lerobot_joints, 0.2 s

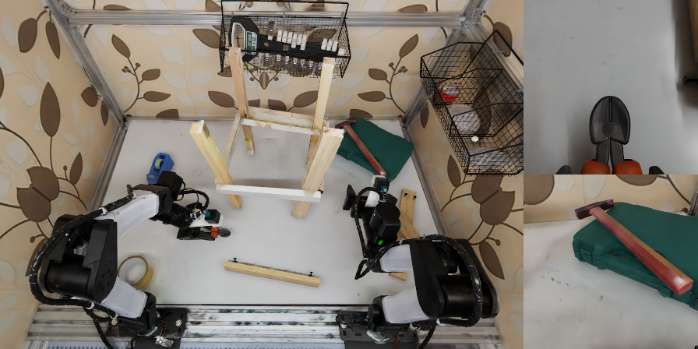R joints 2 87 13 59 6 3, 361 -310 102, 97 -7 -25, -8 -100 -4, 93. L joints -8 91 48 -42 42 88, 240 152 62, -4 -68 -73, -99 13 -7, 41. Camera -98 -1 873, 55 1 -83, 2 -100 0
{"right_j1.pos": 1.7, "right_j2.pos": 86.5, "right_j3.pos": 12.8, "right_j4.pos": 59.3, "right_j5.pos": 5.6, "right_j6.pos": 3.0, "right_grip.pos": 100, "left_j1.pos": -8.4, "left_j2.pos": 91.1, "left_j3.pos": 47.8, "left_j4.pos": -42.4, "left_j5.pos": 42.1, "left_j6.pos": 88.0, "left_grip.pos": 44}

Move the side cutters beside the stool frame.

{"right_j1.pos": 1.7, "right_j2.pos": 86.5, "right_j3.pos": 12.8, "right_j4.pos": 59.3, "right_j5.pos": 5.6, "right_j6.pos": 3.0, "right_grip.pos": 100, "left_j1.pos": -16.2, "left_j2.pos": 97.7, "left_j3.pos": 54.6, "left_j4.pos": -44.8, "left_j5.pos": 39.4, "left_j6.pos": 88.0, "left_grip.pos": 0}
